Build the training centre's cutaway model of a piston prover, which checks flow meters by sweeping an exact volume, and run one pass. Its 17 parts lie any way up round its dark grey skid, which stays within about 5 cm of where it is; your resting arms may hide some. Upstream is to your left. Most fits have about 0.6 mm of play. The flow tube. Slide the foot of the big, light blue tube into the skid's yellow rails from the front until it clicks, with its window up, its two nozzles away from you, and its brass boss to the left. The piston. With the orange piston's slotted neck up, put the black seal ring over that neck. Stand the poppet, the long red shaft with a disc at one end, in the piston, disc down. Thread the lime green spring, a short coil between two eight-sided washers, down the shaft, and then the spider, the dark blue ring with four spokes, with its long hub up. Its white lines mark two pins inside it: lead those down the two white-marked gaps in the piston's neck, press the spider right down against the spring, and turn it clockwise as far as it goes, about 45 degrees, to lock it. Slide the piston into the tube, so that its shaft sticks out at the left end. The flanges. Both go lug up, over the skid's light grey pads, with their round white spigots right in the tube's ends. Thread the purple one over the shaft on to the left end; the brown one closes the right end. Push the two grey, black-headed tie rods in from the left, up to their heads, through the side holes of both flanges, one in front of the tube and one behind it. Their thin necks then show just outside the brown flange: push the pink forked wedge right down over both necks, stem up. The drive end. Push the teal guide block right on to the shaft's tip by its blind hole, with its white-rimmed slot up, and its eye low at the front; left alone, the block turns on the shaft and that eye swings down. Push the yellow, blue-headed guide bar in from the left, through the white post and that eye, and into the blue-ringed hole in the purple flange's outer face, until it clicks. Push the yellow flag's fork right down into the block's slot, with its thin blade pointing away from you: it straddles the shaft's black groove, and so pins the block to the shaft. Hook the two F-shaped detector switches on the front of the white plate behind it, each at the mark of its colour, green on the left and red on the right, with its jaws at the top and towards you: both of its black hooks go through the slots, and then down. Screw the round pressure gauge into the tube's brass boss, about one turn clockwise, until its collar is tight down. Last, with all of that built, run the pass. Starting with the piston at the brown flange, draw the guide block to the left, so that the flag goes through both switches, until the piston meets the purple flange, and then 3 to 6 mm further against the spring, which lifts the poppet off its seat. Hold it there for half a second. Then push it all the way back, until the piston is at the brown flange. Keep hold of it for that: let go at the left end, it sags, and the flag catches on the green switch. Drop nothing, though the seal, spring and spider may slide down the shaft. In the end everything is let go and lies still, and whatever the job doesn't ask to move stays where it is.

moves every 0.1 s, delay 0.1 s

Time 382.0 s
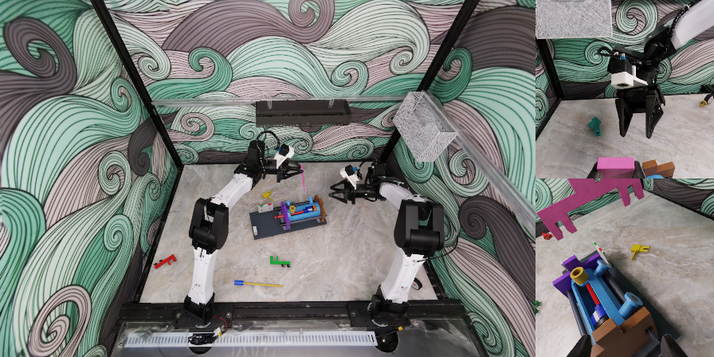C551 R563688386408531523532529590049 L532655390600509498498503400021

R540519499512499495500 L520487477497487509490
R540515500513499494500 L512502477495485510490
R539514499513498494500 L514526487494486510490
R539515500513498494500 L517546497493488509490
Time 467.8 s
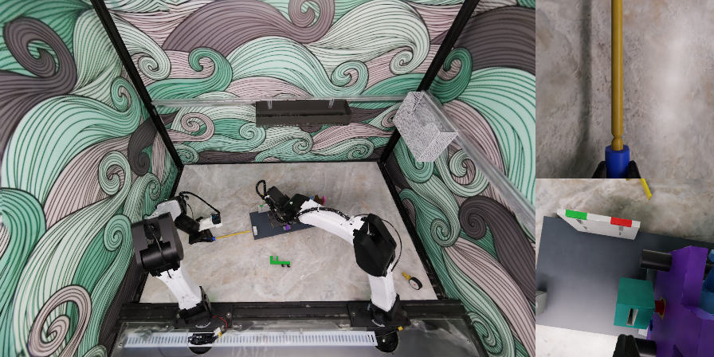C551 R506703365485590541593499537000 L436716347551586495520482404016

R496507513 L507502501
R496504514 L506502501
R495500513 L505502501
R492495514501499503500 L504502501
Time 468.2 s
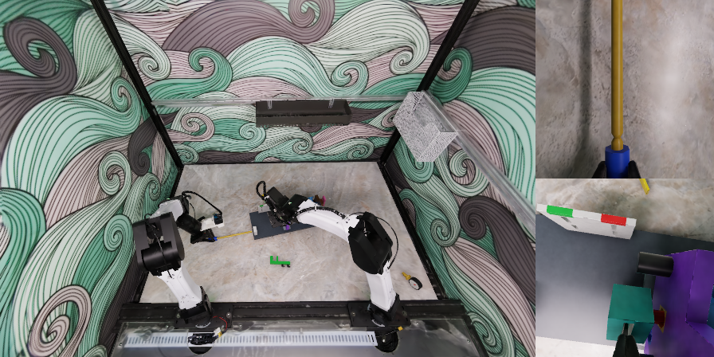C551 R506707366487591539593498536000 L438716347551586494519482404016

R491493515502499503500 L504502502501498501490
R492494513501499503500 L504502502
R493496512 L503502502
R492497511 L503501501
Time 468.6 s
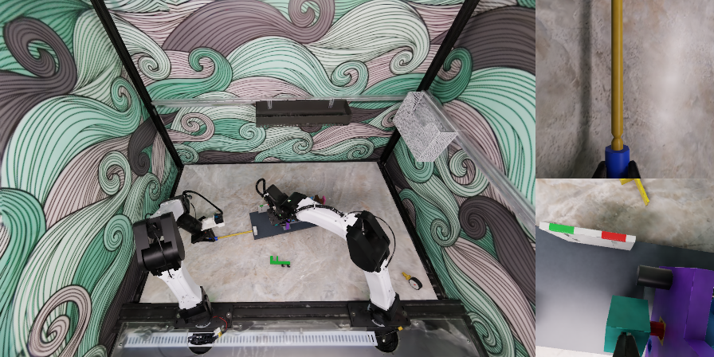C551 R505706369486591540593499536000 L438716347550586494520481404016

R493497510 L503501500
R494498508 L503501500
R496499506 L503501501
R496499505 L501499502
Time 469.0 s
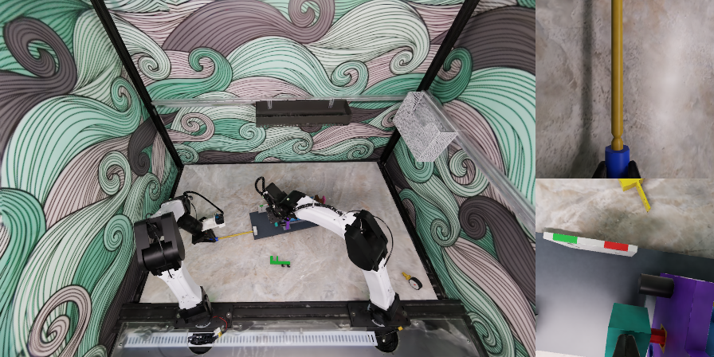C551 R504706370486590540593499536000 L439717347550586493521481404016

R496499505 L500498502
R496499505 L500497501
R496499505
R497499504
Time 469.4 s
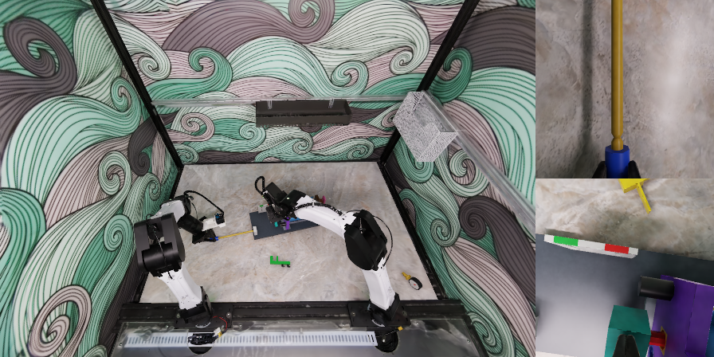C551 R504706371485590540593499536000 L439717348550587495521483404016

R497499502
R498499501
hold
hold
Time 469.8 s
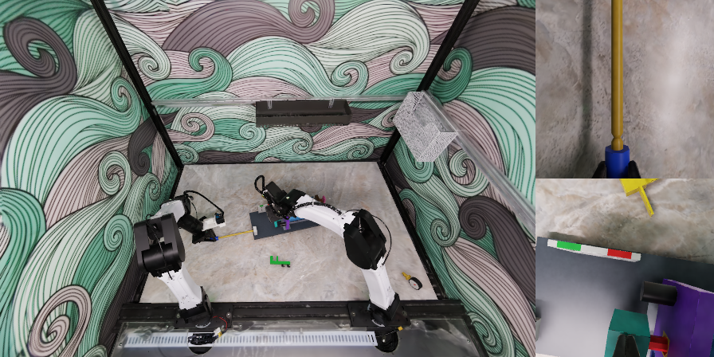C551 R503706372484591539593500537000 L439716348550587495521483404016

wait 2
R500500502 L503501500
R501500503 L505501501
R501501503 L507501501
R501501503 L507501502
R501501503 L508500502
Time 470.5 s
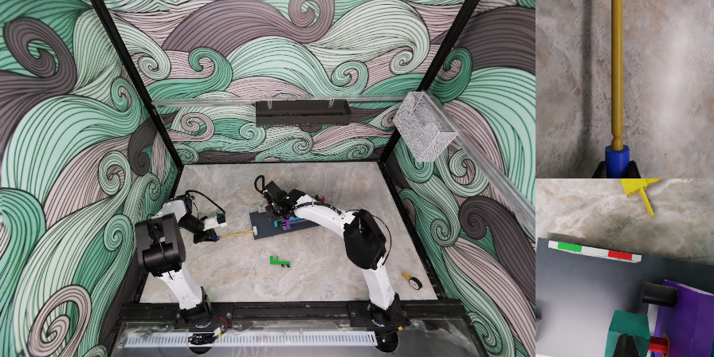C551 R503706372484590540593500537000 L440717348550587495521482404016

R501501502 L509500502
R501501502 L510500501
R501501502 L511500501
L509500501
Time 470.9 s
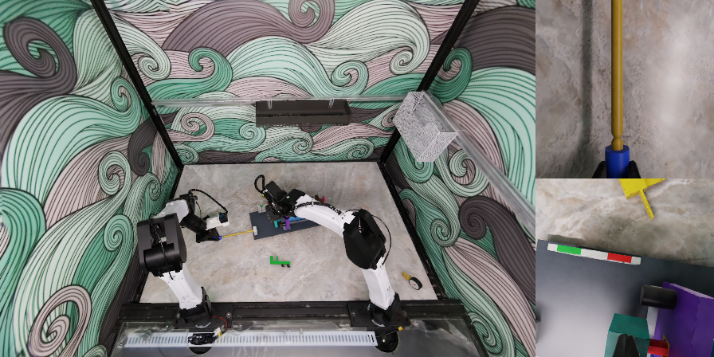C551 R503706372484590540593500537000 L443717348550587495521482404016

L508500501
L508500501
L509500501
L510500502
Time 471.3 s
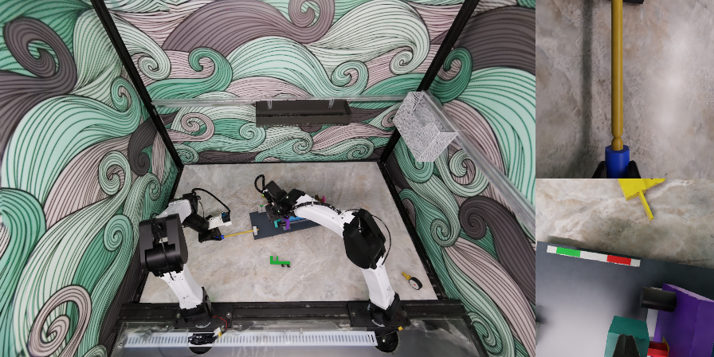C551 R503706373484590540593500537000 L445717349550587495522482404016

L510500502
L509500501
L509500501
L510500501
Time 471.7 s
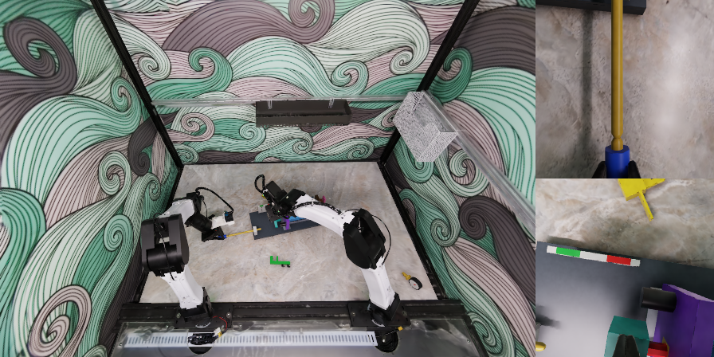C551 R503706373484590540593500537000 L448717349550587495522482404016

L510500502
L510500502
L510500502
L509500501
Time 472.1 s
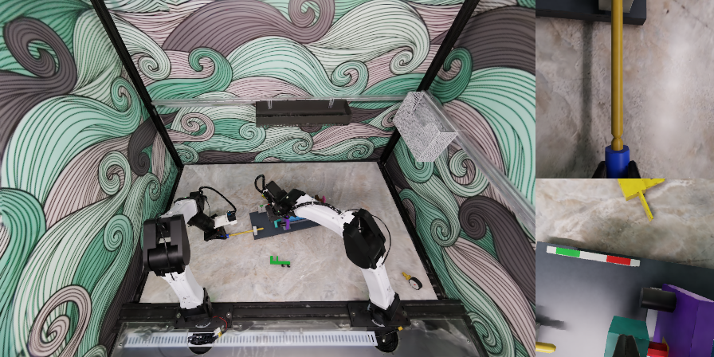C551 R503706373484590540593500537000 L450717350550587495522482404016

L509500501
L510500501
L509500501
L510500502
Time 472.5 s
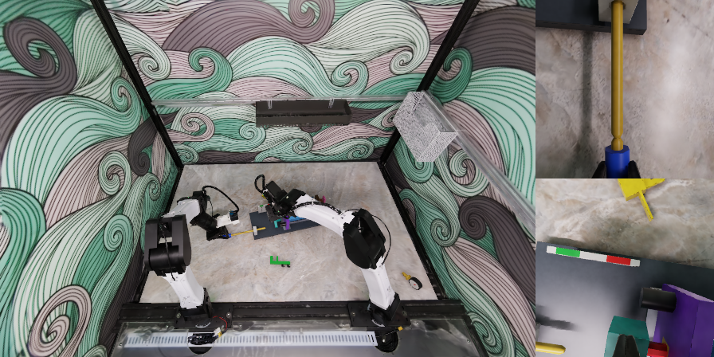C551 R503706373484590540593500537000 L453717351549587495522482404016

L510500501
L510500501
L510500502
L510500501
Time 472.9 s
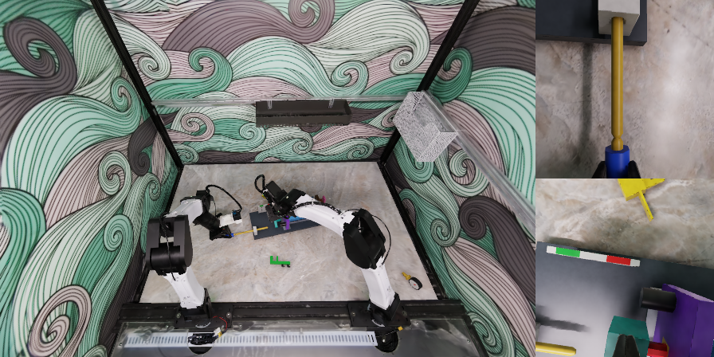C551 R503706373484590540593500537000 L455717351549587495522482404016

L510500501
L510500501
L510500501501501499490
L510500501
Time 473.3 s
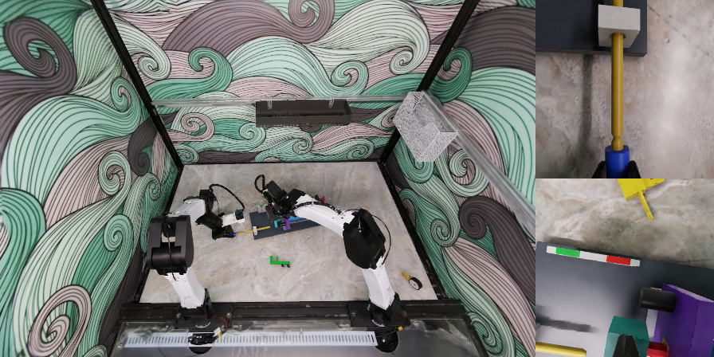C551 R503706373484590540593500537000 L458717352549587495522482404016

L510500502
L510500502
L509500501
L506500501
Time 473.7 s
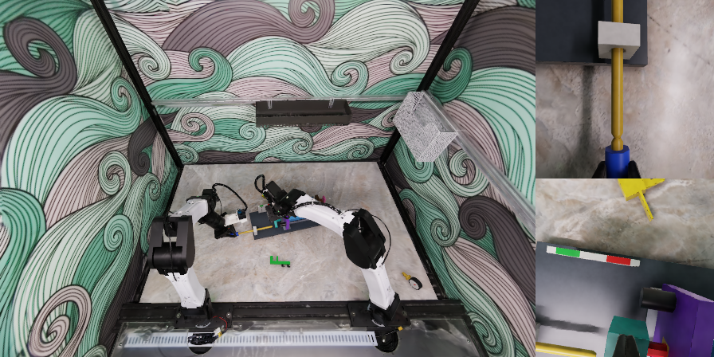C551 R503706373484590540593500537000 L460717352550587496521483404016

L504500500
L503500500
L503500500
L503500500
L502500500
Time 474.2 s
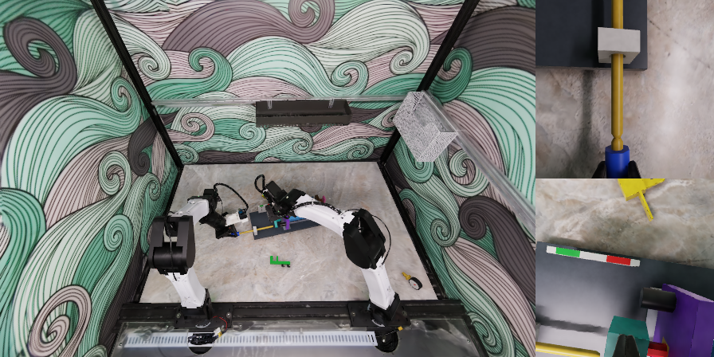C551 R503706373484590540593500537000 L461717352550587496521483404016

hold
hold
hold
hold
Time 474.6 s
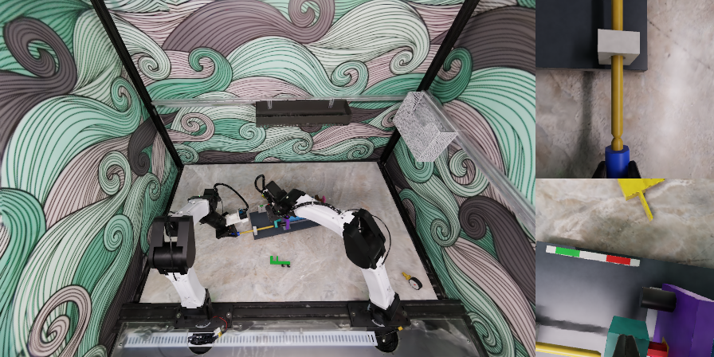C551 R503706373484590540593500537000 L461717353550587496521483404016

hold
hold
L502500499499500501490
L504499499
L505499498499500502490
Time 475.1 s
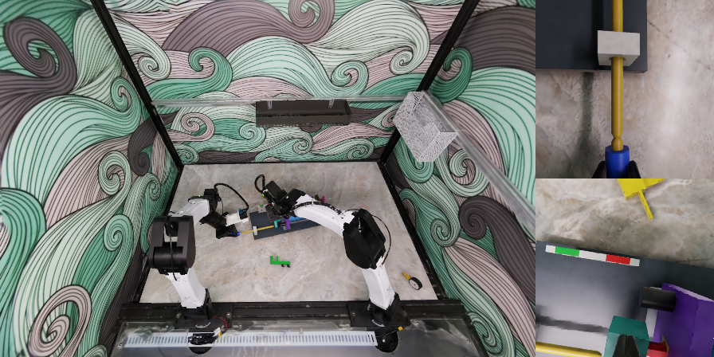C551 R503706373484590540593500537000 L462717353550587496521484404016

L504499498498499503490
L503499498498499503490
L503499498498499502490
L503499498
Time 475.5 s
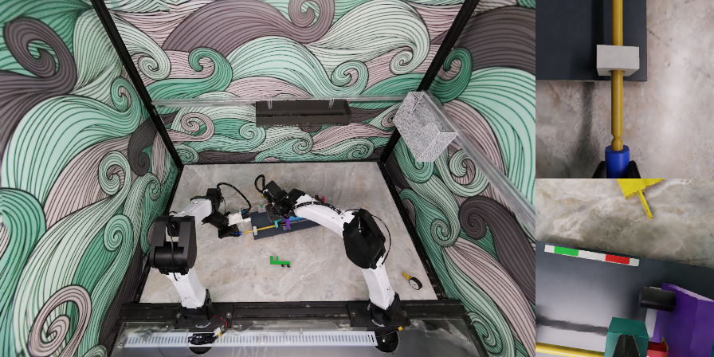C551 R503706373484590540593500537000 L464717353550587496521483404016

L504499499
L506499499
L509499500
L500500500500500500490
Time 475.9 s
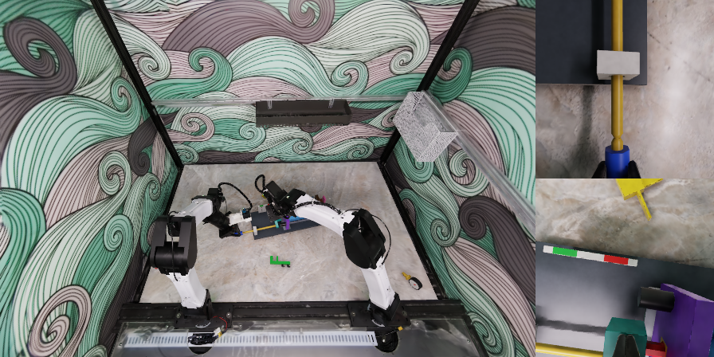C551 R503706373484590540593500537000 L464717353549587496522483404016

L500500500
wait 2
L501500499499501500490
L502500499
L504500500
L505500500
L506500500
L508500500
L509500501
L511500501
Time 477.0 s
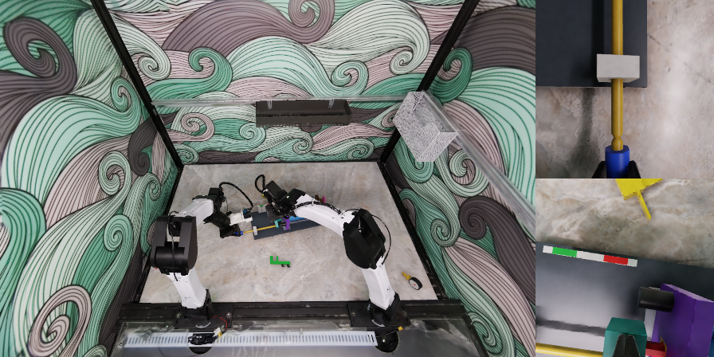C551 R504706373484590540593500537000 L465717353549587496522484404016

L513500501
L511500500
L510500500497499500490
L509500501497499500490
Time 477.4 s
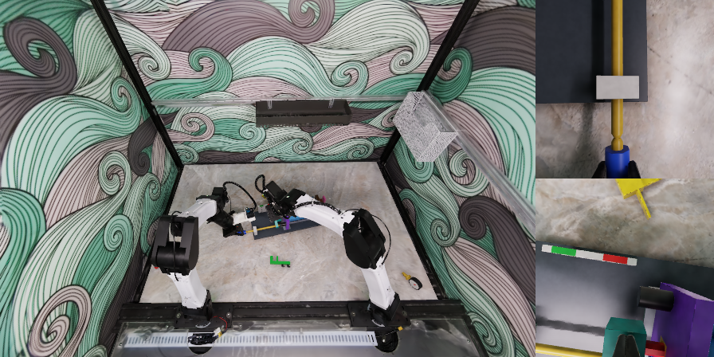C551 R504706373485590540593500537000 L468717354549587497521485403016

L507500501497499500490
L505500500
L504500500
L503500500
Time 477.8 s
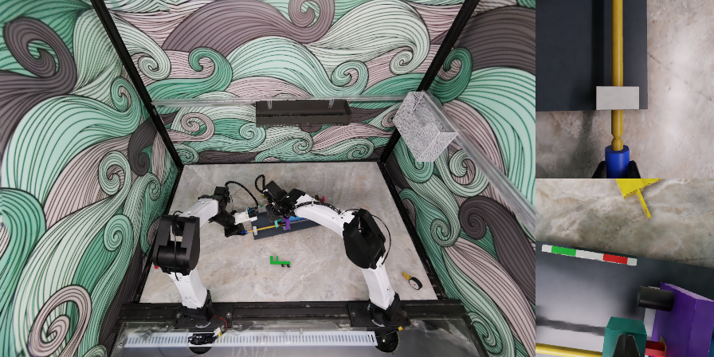C551 R504706373485590540593500537000 L470716354549587497521485404016

L503500500
L503500500
L502501499
hold
hold
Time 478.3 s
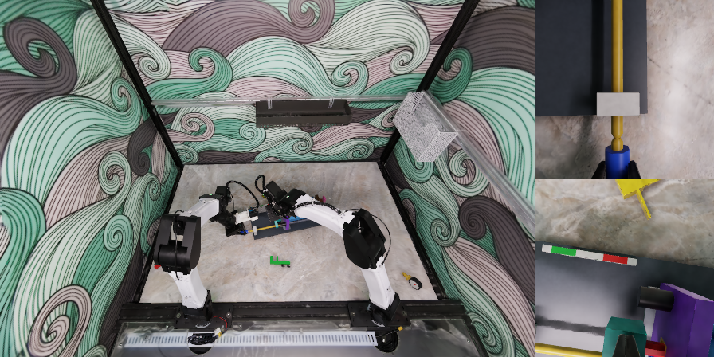C551 R504706373485590540593500537000 L470716354549587496521484404016

hold
R499490497 L499500499
R499481495
R500472494501499500540
R501463495502498501540
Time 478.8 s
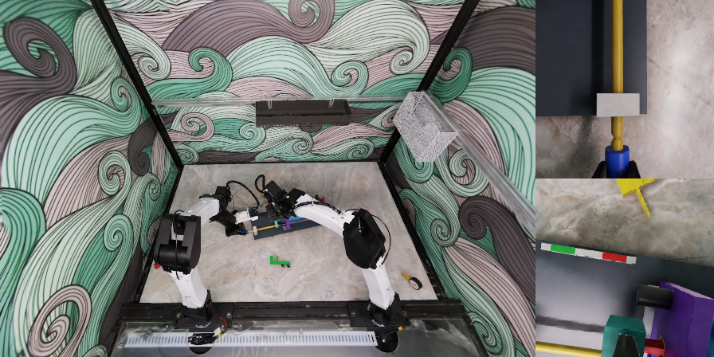C551 R504706372485591539593499537007 L470716354549587496522483404016

R503458496503496501530
R510454499505495500507
R514444501507492501500 L502501500
R514437500508488502500 L505501501
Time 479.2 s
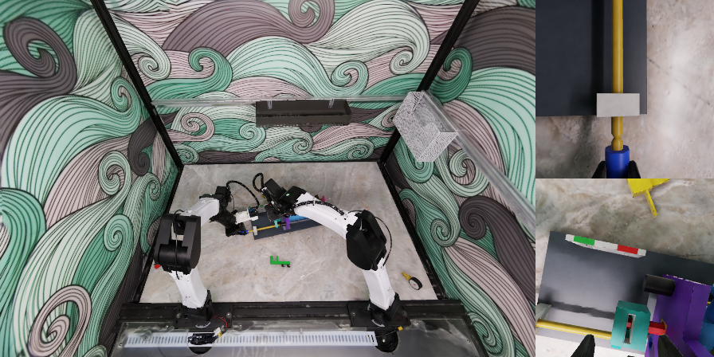C551 R503700370484591538591499542044 L471716354549587496522483404016

R515433498509485502500 L507501501
R515433496510484501500 L508500501
R515438494510483500500 L508500501
R517441492510482499500 L508501501
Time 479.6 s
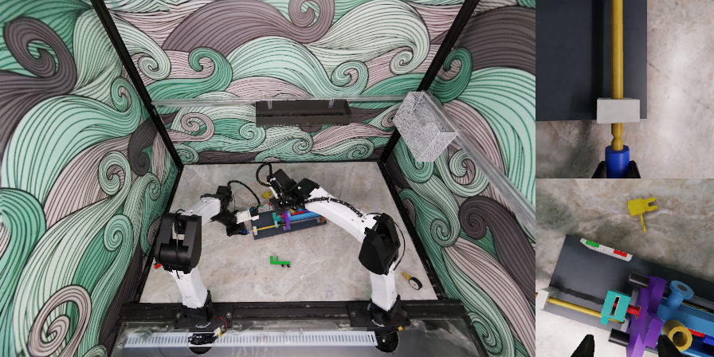C551 R507685370478588542585496553044 L472716355549587495522482404016

R520442491511482499500 L508501502
R519446491511484499500 L507501502
R522445490512483499500 L507501501
R524447488513482498500 L507501501
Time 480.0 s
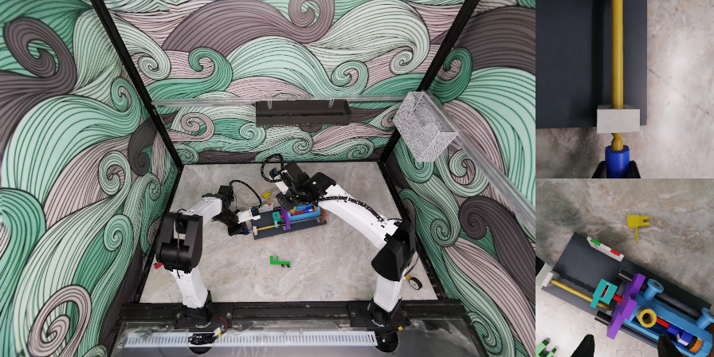C551 R512672369472585545575489566044 L473716355549587495522482404016

R522454489511484498500 L507501501
R526457487513484497500 L506501501
R529462484513483495500 L505501501
R525470486511486495500 L504501501
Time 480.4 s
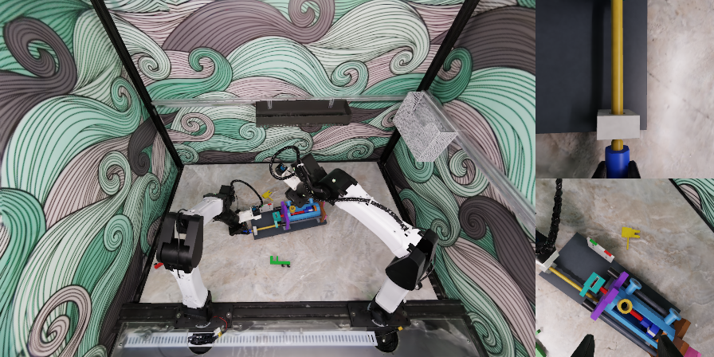C551 R518660367467580549563480575044 L474716355549587495523482404016

R526471486512486495500 L504501501
R525475486512487495500 L503501500
R526479485512488495500
R518479490510491497500
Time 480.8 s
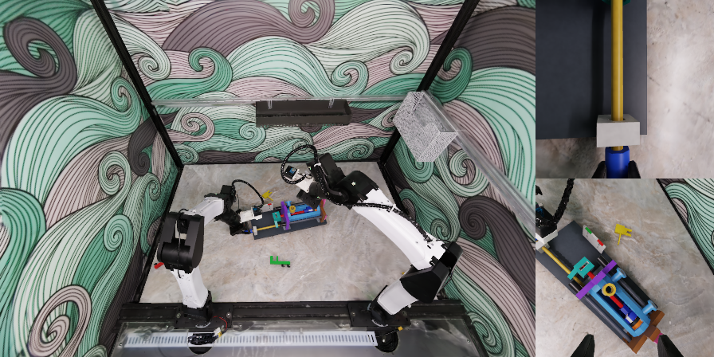C551 R528654362465577553550468580044 L475717355549587495522483404016

R514481491510492498500
R512484493509493499500
R514487493508494499500
R512484494509495500500
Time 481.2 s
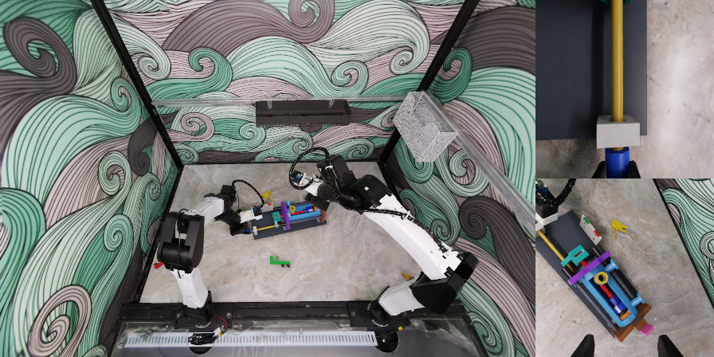C551 R531652360465576555543462581044 L475717355549587495522483404016

R510483494509495501500
R509485494508496501500
R509485495508496501500
R509485496507496501500
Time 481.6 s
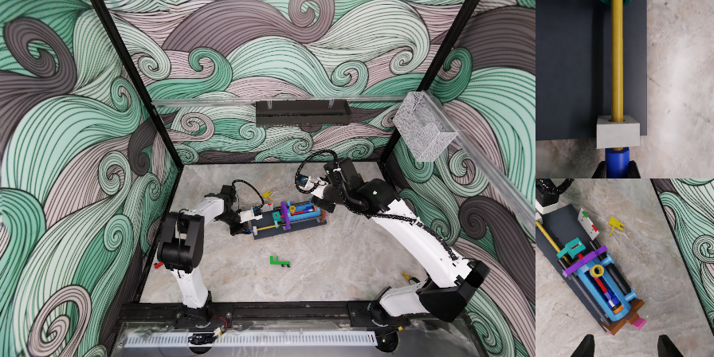C551 R535651359464574557539457581044 L475717355549587495522483404016

R507486497507497501500
R504487497505498502500
R502489497504499503500
R501489498504499503500
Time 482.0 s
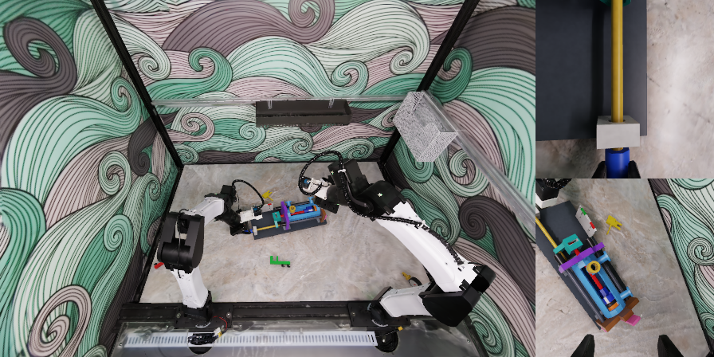C551 R536650358464573558536454581044 L475717355549587495522483404016

R501489498504500503500
R501488498504500503500
R501489498503500503500
R501493499502500502500
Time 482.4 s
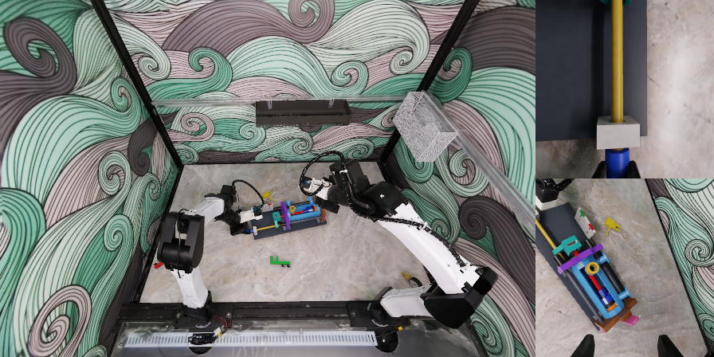C551 R536648358463571559536452580044 L475717355549587496522483404016

R500497501
hold
hold
hold
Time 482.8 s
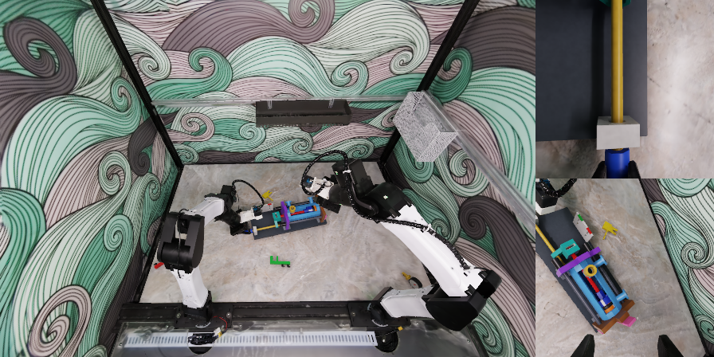C551 R537647358462570560537452579044 L475717355549587496522483404016

hold
L502500500
L504499500500501500490
L505499501
L506499502
L505499502
L504499502
L503499501
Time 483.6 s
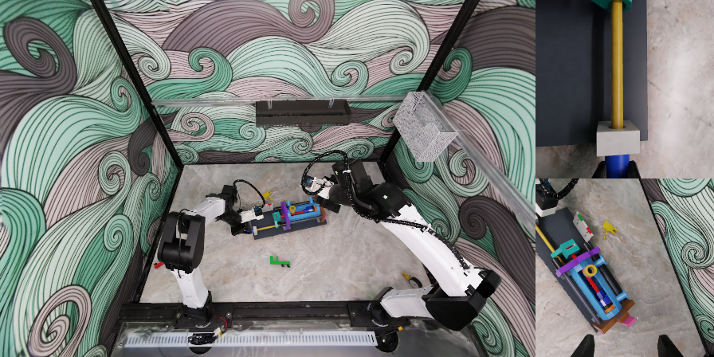C551 R537647358462570560537452580044 L476717356549587496521484404016

L503499501
L503499501
L503499501
L502499501
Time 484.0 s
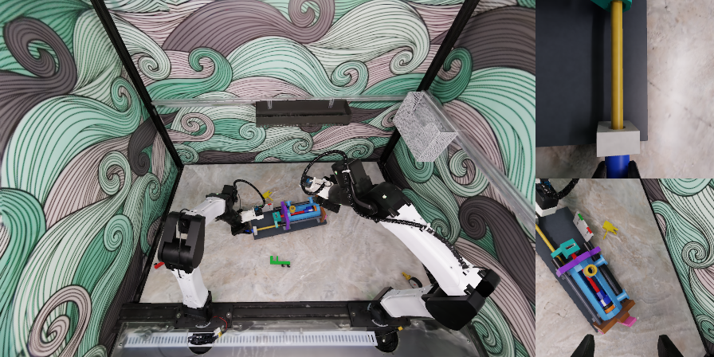C551 R537647358462570560537452580044 L476717356549587496521483404016

L502499501
L502499501
L502499501
L502499501
L502499501
L502499501
L502499501
L504499502
L505499502
L505499502
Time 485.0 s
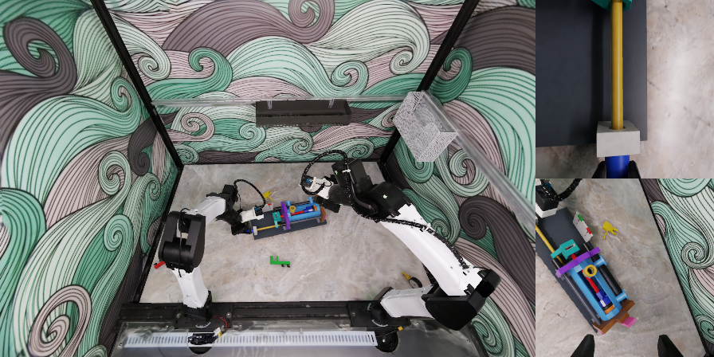C551 R537647358462570560537452580044 L476717356549587495521482404016

L505499502
L505499502
L505499502
L505499502
L505499502
L505499502
L505499502
L505499502
L505499502
L502499502
L499499503
L499499503
L499499503500499498522
L499499503500499498522
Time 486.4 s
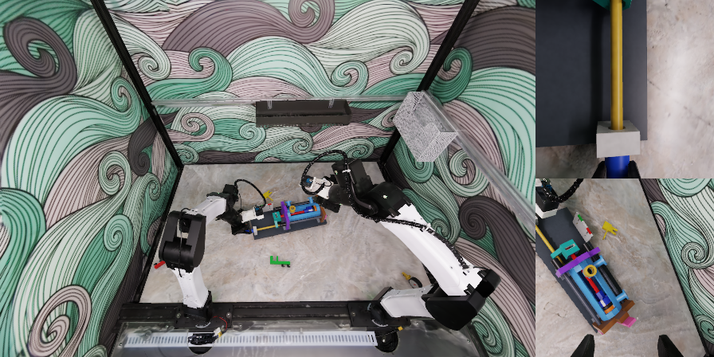C551 R537647358462570560537452580044 L476717356548588494521482404017

L499499503501499498518
L496498509504498499500
L494497512505498499500
L496497511505498499500
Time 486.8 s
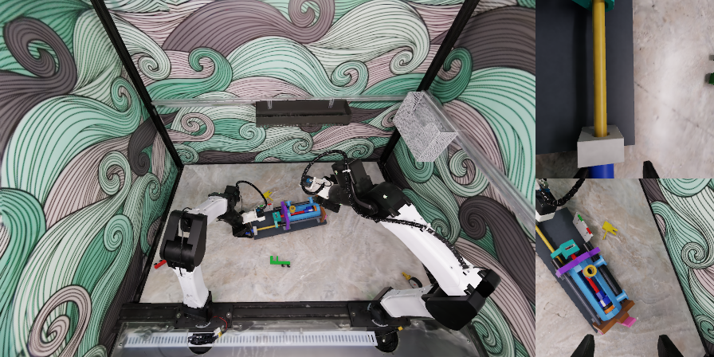C551 R537647358462570560537452580044 L477717353548587490520478404036

L496497511505499499500
L497498510504499499500
L497498507503499500500
L499498504
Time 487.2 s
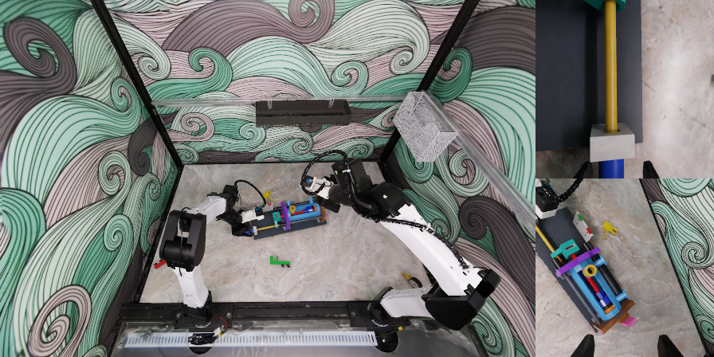C551 R537647358462570560537452580044 L477717355549587493520480404036

L500498503
L500498502
L500498501
L500498501
L500498501
L500498501
L500498501
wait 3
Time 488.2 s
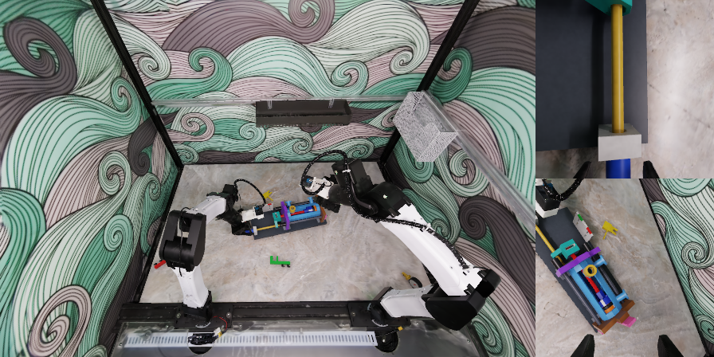C551 R537647358462570560537452580044 L477717356550587494521482404036

hold
L494490500
L489481500
L484474501
L481472499
L488469501499500501506
